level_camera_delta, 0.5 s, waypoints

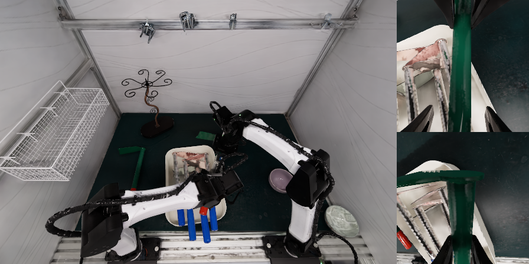R 97 620 398, -22 97 9, 93 24 -28, 23. L 60 638 292, 9 73 68, 95 15 -29, 61. Camera 794, 0 77 64, 100 0 0

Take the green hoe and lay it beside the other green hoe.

R500500500500500500484 L501496502501499499501
